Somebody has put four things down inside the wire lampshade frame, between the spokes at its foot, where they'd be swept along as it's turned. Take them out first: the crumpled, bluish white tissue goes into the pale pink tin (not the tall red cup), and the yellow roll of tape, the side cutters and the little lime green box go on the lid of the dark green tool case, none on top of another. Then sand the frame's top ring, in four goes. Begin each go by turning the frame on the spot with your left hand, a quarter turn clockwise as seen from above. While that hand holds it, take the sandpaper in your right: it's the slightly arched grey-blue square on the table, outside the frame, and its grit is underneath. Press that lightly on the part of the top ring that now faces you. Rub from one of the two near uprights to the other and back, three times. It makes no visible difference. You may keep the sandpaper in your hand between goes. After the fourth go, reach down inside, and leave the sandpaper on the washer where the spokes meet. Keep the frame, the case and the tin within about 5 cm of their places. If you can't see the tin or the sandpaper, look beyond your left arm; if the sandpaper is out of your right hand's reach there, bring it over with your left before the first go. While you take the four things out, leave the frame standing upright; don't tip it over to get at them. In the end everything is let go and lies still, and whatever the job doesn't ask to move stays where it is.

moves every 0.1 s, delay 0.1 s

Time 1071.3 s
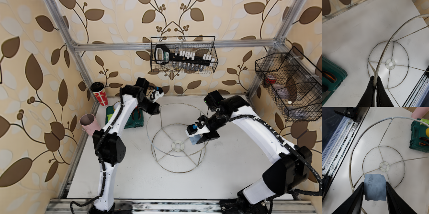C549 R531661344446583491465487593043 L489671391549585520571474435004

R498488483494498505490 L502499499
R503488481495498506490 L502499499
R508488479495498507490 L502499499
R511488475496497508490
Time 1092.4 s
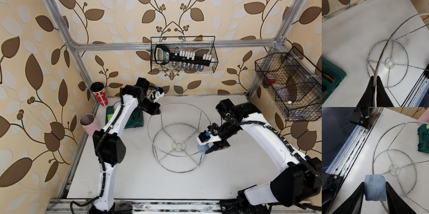C549 R539663334440578482463492592043 L490670390549585520570475433010

R499480506509495515490 L505500497496497498540
R495479505509493517490 L505499494494496497526
R489479502507494517490 L499492496495487497523
R484479500505495516490 L494489498495480497511
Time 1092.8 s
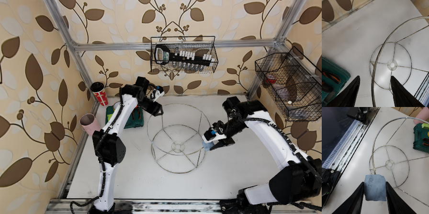C549 R544662337439578487461485591043 L490669392548584523570479432069

R482480499504496515490 L488486491496473497500
R482480499503497514490 L485475485498471496500
R483481499502497514490 L483473479501469496500
R483481500502498513490 L483474480503467495500
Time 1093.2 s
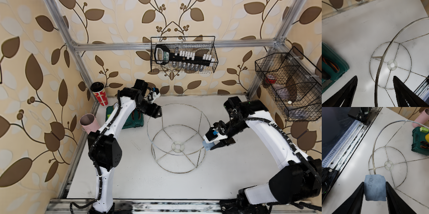C549 R544662337438577487460483590043 L485669389542586528582477448071

R484482500502498512490 L484485477502466496500
R487485500501499510490 L486493475500466496500
R490489499501499509490 L489496474500466496500
R492492499501500507490 L489496472500466496500
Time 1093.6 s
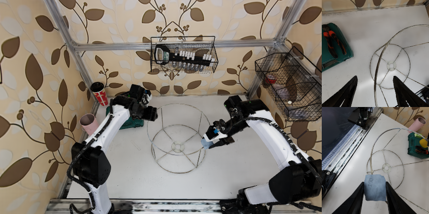C549 R542659337433573487460480590043 L479666380532586540593478471071

R495495500501500504490 L489495471501465496500
R497498499 L489494469502465496500
L490496468502465496500
L491497468502464496500
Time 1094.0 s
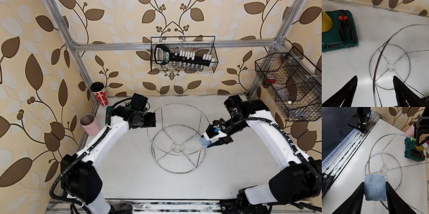C549 R540657338429570488461477589043 L477665370520586548598479497071

L492498468501464496500
R501502499 L493500468501464496500
R501503499 L493503466501464497500
R501503499 L493505464500464497500
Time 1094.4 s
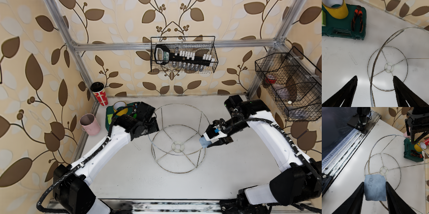C549 R540656337429570488461475589043 L478664361508584554595477521071

R501502499 L494508464500464497500
L494510464500463497500
L495512463500463498492
L497513463500464499492
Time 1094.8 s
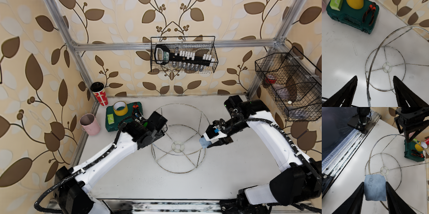C549 R540657337429570488461476589043 L481665352497583555585474545070

L499514467499466500487
L499512472499470501491
L497508477500473501495
L492504483501479502500
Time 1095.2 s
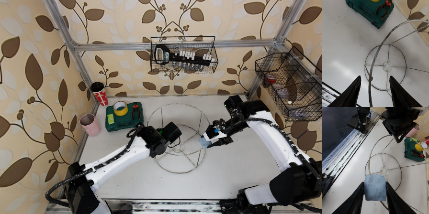C549 R540657337429570488461477589043 L486669343485584552572473564056

L493503487501485502494
L494502489500489503494
L497503490500492503500
L499503490499493504500
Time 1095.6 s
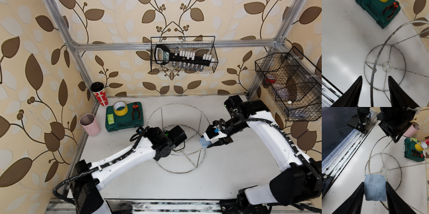C549 R540657337429570488461477589043 L488669341481584550564472571051

L498504490499494504500
L499503491499494504500
L498503491499495504500
L495503492499495504500
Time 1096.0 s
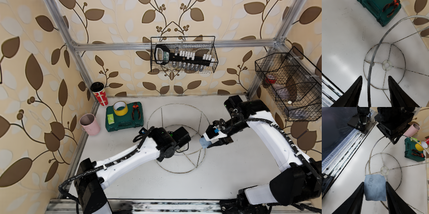C549 R540657337430570488461477589043 L491670340481585550563472572051

L492503492499495504500
L491502493500495504500
L491502493500495504500
L491502493500495504500
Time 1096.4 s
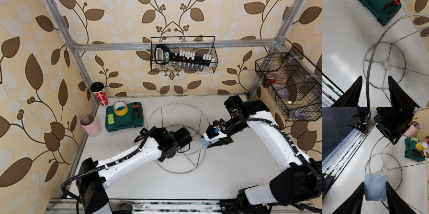C549 R540657337430570488461477589043 L491670340481585549563472573051

L491502493500496505500
L492502494500496504500
L493502497500497503500
L495501499
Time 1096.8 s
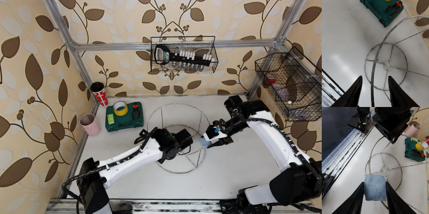C549 R540657337430570488461477589043 L490670338477584549561474574051

L497500499
L499501500
hold
hold
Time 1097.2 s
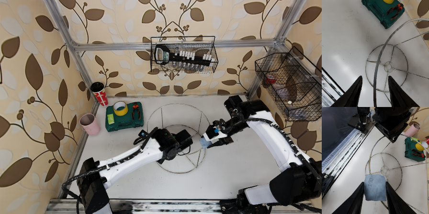C549 R540657337430570488461477589043 L489670338475584549560474575051

hold
L500503500499500500471
L500504500499499500471
L500504500499499500463
L500503500499499500477
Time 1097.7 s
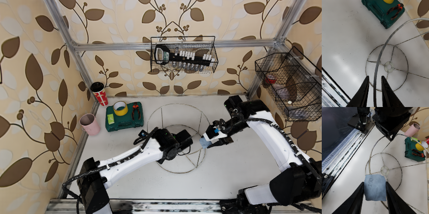C549 R540657337430570488461477589043 L489670338475584548560474575015

L500502500500499500493
L500502500
L500502500
L500502500
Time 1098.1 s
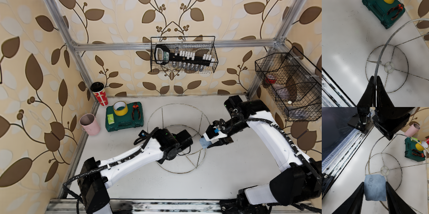C549 R540657337430570488461477589043 L489671338475584548560474576004

L504501505499508500496
L508499511498517500496
L503498517499525500496
L495497519498530500496
L490497520498532500496
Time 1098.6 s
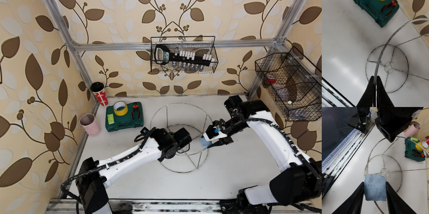C549 R540657337430570488461477589043 L490671342481583552568473568004

L491496521498534500496
L495496523499536500496
L498496524499537499496
L501497525499538499496
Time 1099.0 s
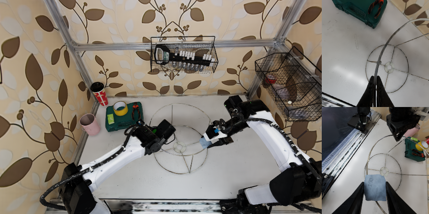C549 R540657337430570488461477589043 L484671349494584554583475549004

L504497524500539498496
L507497522500540498496
L509497521499541498496
L511497520499540498496
